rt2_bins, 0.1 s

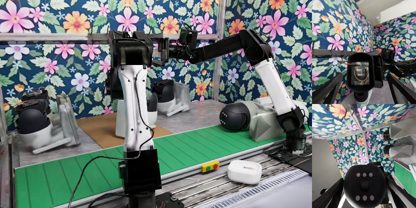R 505 1 341, 26 96 9, -17 14 -98, 92. L 465 57 344, 47 -75 46, -86 -51 4, 96. Camera -436 544 411, 81 -51 -27, -53 -85 1

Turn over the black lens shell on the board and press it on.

0 127 127 123 114 116 126 40 126 131 126 138 134 130 1
